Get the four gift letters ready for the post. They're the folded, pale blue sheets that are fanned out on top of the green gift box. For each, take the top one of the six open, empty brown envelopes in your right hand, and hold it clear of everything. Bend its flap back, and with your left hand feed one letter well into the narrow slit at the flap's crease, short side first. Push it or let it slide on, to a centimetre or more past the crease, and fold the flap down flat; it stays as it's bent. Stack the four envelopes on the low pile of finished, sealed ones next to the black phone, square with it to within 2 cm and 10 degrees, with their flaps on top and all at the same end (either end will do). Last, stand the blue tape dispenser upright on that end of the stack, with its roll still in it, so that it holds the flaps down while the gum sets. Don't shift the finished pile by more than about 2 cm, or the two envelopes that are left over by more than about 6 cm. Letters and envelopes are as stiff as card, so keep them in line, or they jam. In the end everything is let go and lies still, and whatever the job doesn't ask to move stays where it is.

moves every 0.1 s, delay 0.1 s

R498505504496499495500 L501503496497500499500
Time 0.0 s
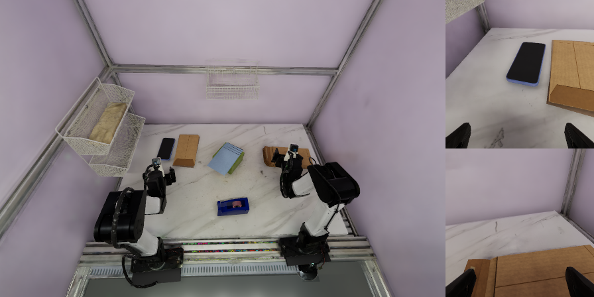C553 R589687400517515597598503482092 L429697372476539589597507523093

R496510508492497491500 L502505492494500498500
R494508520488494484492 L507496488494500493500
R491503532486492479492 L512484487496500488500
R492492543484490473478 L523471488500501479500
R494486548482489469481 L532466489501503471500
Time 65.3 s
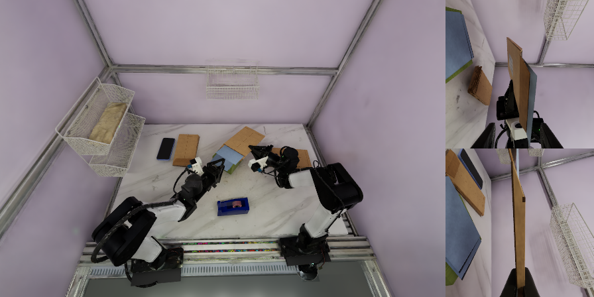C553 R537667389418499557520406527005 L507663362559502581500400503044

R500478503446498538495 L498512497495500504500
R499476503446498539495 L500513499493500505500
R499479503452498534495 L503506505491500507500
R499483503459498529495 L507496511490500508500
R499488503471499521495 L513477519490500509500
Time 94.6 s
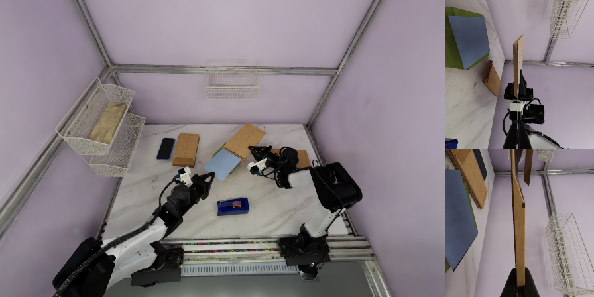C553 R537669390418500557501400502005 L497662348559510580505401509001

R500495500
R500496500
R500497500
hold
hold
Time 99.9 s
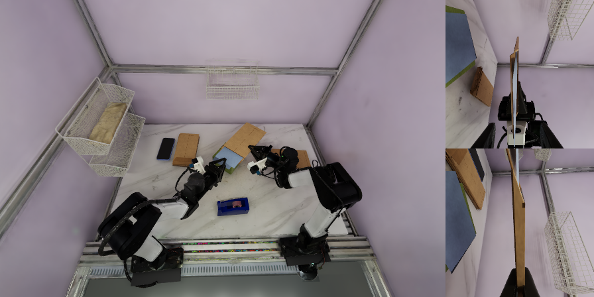C553 R537668390418499557504400503005 L508664363559503581501400503044

R500500500495500503495 L495501493
R500501500491500506495 L496504495
R500498500479500513495 L497505496
R500496500469499520495 L498505497
R500490500457499529495 L498506497498500501500
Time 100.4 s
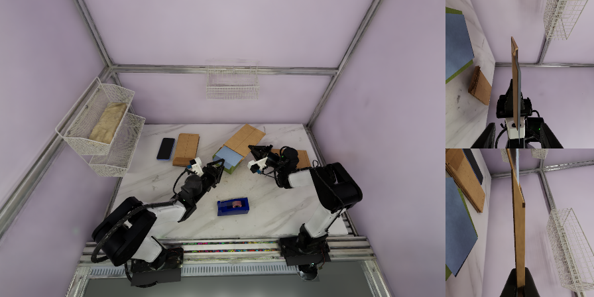C553 R537667389418498557511401513005 L507663362559501581500400502044

R500487501448499535495 L498508497497500502500
R500484502444498538495 L499512498494500504500
R499482502443498539495 L500515500492500506500
R499485503450498533495 L503510506489500508500
R500489502457498528495 L507501512488500509500
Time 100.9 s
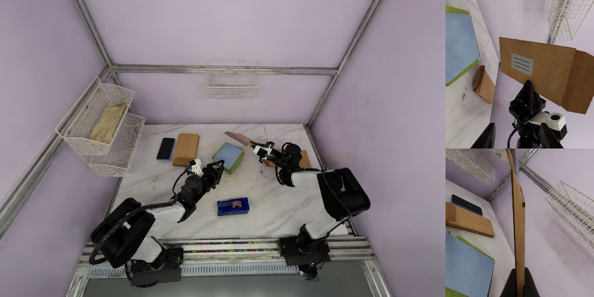C553 R536659389418496557545434560005 L507666361559507580503400506044

R500495502468499519495 L513482519489500510500
R500500502478499513495 L516472522488500510500
R500502503486500507495 L516471523488500511500
R500503503492500504495 L514475523488500511500
R500502503495500502495 L510490517489500510500
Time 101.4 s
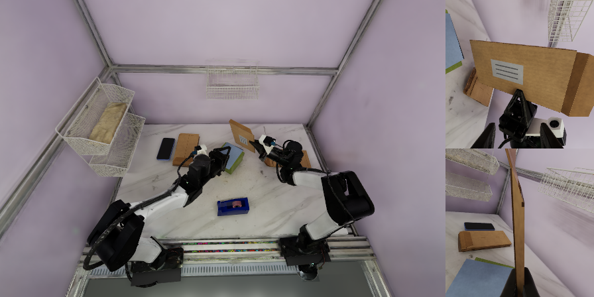C553 R536656389418497558555466576005 L513649370559515580508401512044

R500501502497500501495 L508504513489500510500
R500501502 L504519506490500510500
R500501502 L501520503492500508500
R500501502 L500516501495500506500
L500511502497500505500
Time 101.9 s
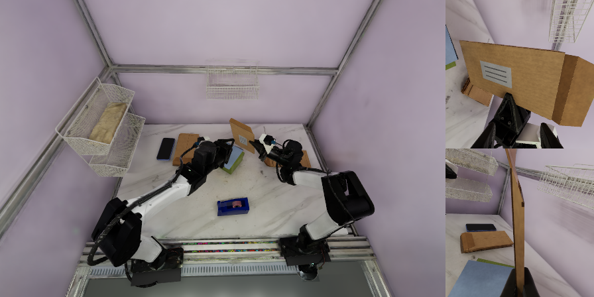C553 R536656389418497558556469577005 L516646374558523578513403519044

L501508502498500504500
R500502500 L501507502498500504500
L501505502498500503500
L501503502
hold
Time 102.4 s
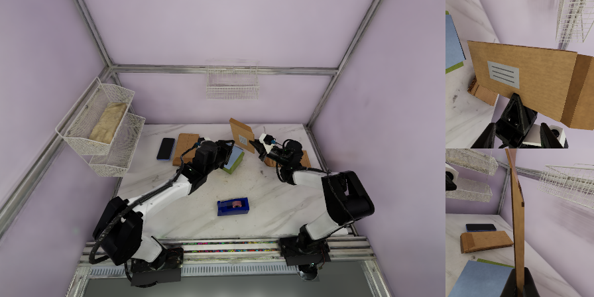C553 R536656389418497558556470577005 L516648374557527577517404522044

hold
hold
hold
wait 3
R500502500508500494495 L500499500501501499500
R500502500515501489495 L500499500
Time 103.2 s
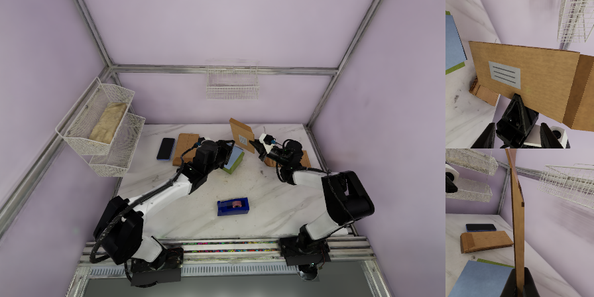C553 R536656389418497558555468577005 L516648374557528577517404522044

R500502500527501481495 L500499501
R500502500536501474495 L499499502
R500502500543502469495 L499498502
R500502500547502467495 L499498502
R500501500543502469495 L500498501
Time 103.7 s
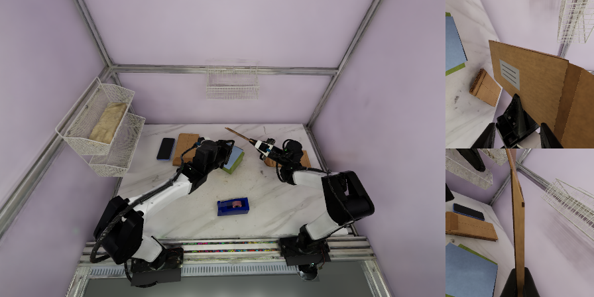C553 R536656389418497557541427555005 L516648375557528578517404522044

R500502500539501472495 L500498501
R500502500529501479495 L500498501
R500502500521501484495 L500497501
R500502500513501490495 L503497503
R500502500508500494495 L505499506
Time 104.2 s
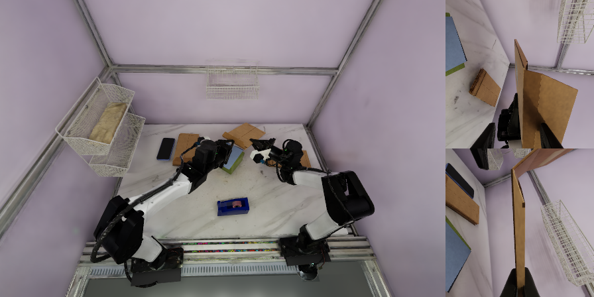C553 R537656390418498557521406527005 L516648375557528577517404522044

R500501500504500497495 L508502511
L510502514
L511503515501501500490
L511503515501500500490
L509502512500500500486
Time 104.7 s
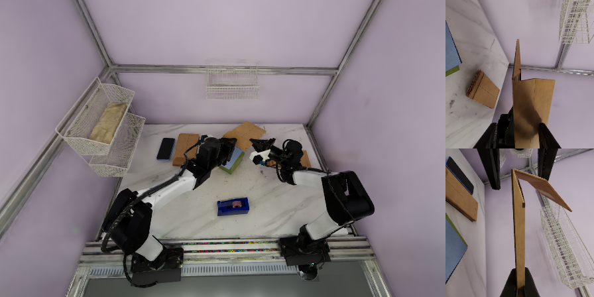C553 R537656390418498557518404522005 L520650380558527577517404521035

L507502509500500500492
L504500505500500500493
L502500502
L501500501500500500474
L501500501500500500475
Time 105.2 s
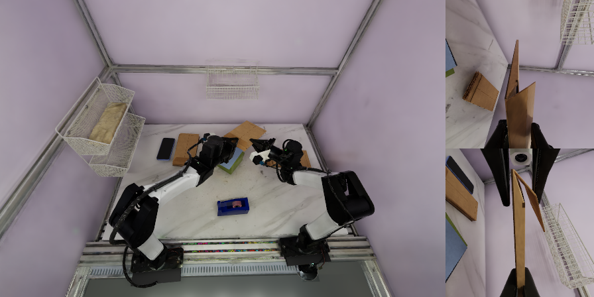C553 R537656390418498557518404522005 L521650382558527577517404520010

L501501500499500500491
R500503500 L501500500500500501495
R500503500 L500500500500500501495
R500503500 L501500500500500501495
R499502500 L500500500
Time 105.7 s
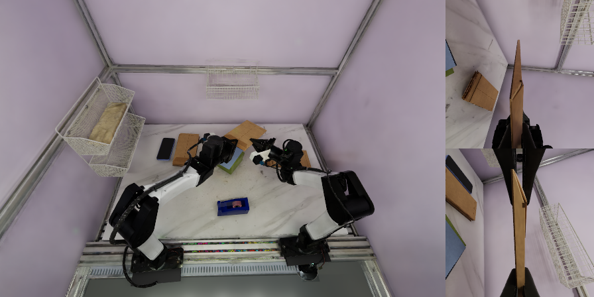C553 R537656390418497557518404521005 L521650382558527577516404521006

R499502499
R499502499
R499502499
R499502499
R499502499
R499502500
R500502500
R500502499
R499502499
R499502500
R500502500
R500502500
R500502500499500500530
R500502500499500500530
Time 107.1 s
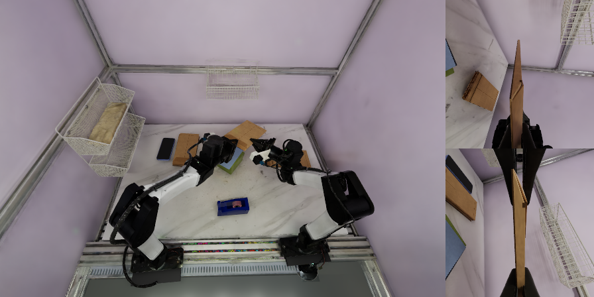C553 R537656390418498557518404522013 L521651382558527577518404521006

R500500500500500500520
R500496500
R500494500503500501500 L500500500498499497495
R500494500503500501500 L500500500498499497495
R500494500503500501500 L496499504499498497495
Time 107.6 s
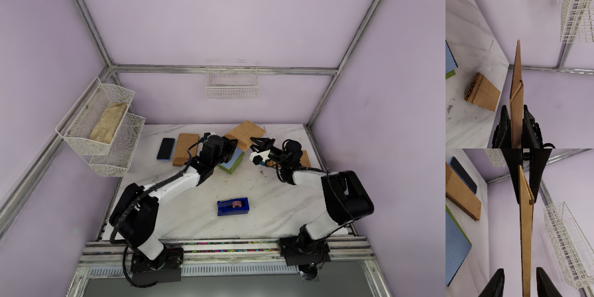C553 R537658390418500557517404524034 L521651382558527577519404520006

R500495500 L491497507500498497495
R500496500 L476497516502494497495
R500498500 L462497524503491497495
R501501506498502498500 L443502528505487496495
R502505511495504497500 L431510527505485496495
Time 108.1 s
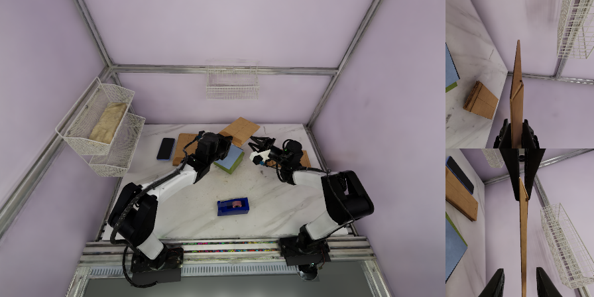C553 R537656390418498557518404522034 L511650390551525582515403520006

R505503526491508494500 L422522520505484496495
R509500539489511492500 L419522514507484496495
R518505556485516489491 L421521507509484495495
R526515565481520487491 L423520504511483495495
R538538568474523483488 L431523502511483495495
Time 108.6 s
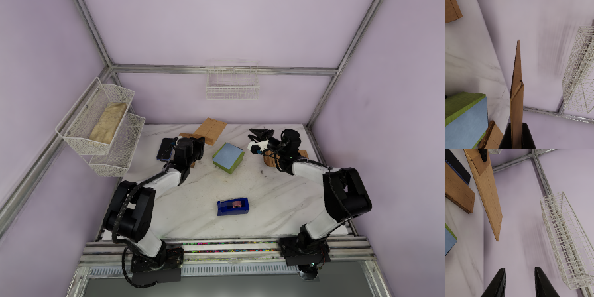C553 R538652404424508564514405528025 L477666397528525593508403524006

R547555567469524481493 L436530501509483496495
R555568557465523479489 L448540502506484497495
R560573548463522478492 L457546501503484498495
R564574532462520478492 L472540501502487498495
R565572520462518478500 L481533501501490498495
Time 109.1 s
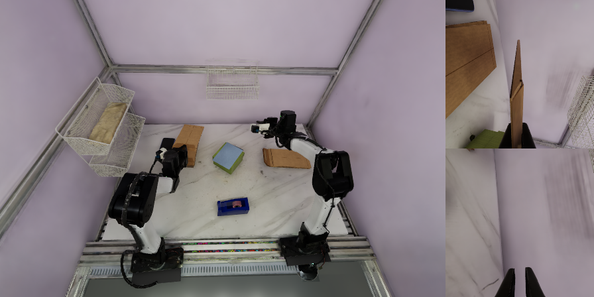C553 R555670431450546573506418557009 L457685398510524597502403524006

R567570505462516477491 L487522499501493499495
R569568495461514477494 L490516498501495499495
R570565481460512478500 L492511496501496499495
R570561472459511479500 L493510496500497500495
R568554462459509480500 L494508495
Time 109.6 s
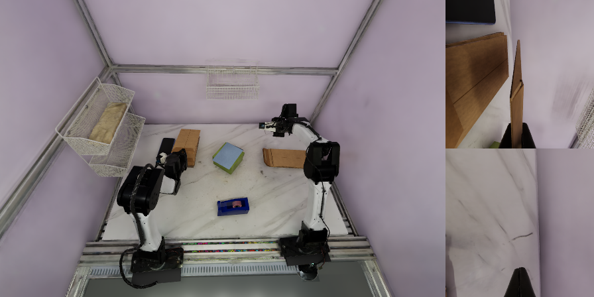C553 R579691437478581554503445583000 L455691399506524597501403524006

R565548457460507482500 L494508495
R555539455465505485500 L494508495
R547532455469504488500 L495508495
R532524460475502491500 L494508495
R522518468481500494500 L495508495
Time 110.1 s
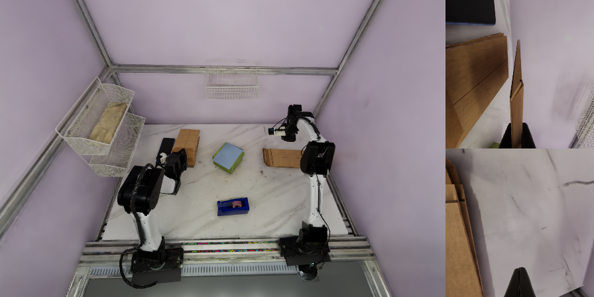C553 R599704430496596527505473596000 L455691399505524597501403524006

R513517473485499496500 L495507495
R509517477487499498500 L497504497
R508518481489500499500 L498501499
R507519482489500499500
R507516484490500499500
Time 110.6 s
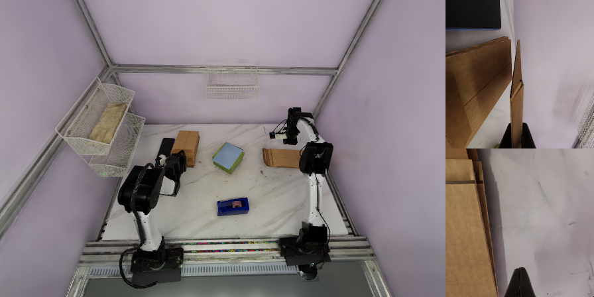C553 R600709427498598519504482598000 L454692398504524597501403524006

R507512484491500499500
R507508485493500499500
R507505486493500499500
R507504486493500499500
R507503486494500499500
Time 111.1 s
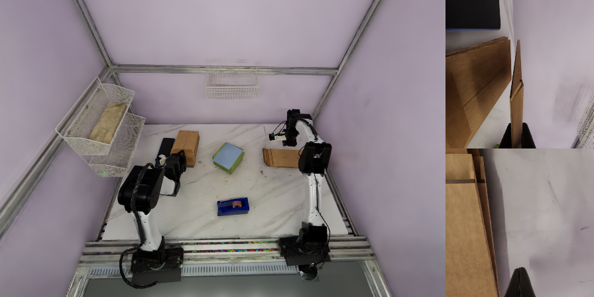C553 R600711426498599516504484599000 L454692398504524597500403524006

R507504486494500499500
R506504487494499499500
R504503489495499500500
R501502493496499500500
R499501497
